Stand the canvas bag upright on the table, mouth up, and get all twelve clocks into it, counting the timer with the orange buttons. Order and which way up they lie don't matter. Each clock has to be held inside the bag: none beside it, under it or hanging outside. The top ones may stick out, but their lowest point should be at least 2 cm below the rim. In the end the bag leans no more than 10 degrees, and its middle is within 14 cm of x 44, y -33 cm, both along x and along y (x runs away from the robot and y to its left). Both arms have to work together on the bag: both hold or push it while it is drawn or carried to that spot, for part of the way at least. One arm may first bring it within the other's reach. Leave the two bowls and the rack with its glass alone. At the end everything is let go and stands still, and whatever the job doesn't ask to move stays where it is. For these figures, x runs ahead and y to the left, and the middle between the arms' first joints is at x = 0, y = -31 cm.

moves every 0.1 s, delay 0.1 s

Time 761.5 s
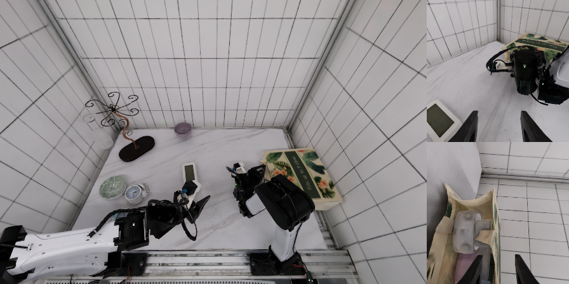C549 R560668357569505572499400508035 L490641314568529568571500429045

R537500496500512500500
R532499493501511500500
R531499490501511500500
R523499492501508500487
R514499495501505500487
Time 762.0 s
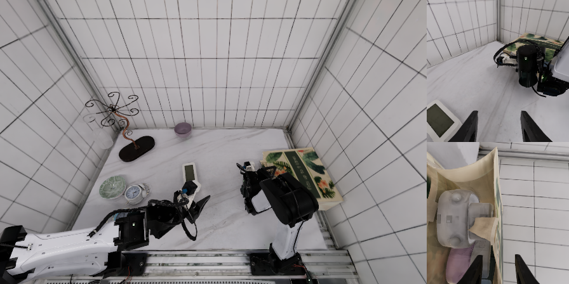C549 R572669355579505562500400508032 L490641314568529568571500429045

R510500496500504500493
R509500496499503500500
R509500496499503500500
R509500496499503500500
R508500496499503500488
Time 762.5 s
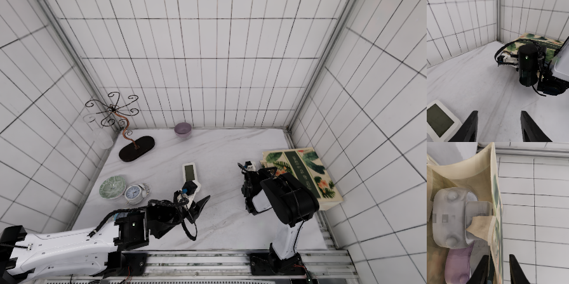C549 R573669355579504561500400507023 L490641314568529568571500429045

R508500496499503500488
R507498496500504500494
R507496495501504500500
R507496495501504500500
R507496496501504499500
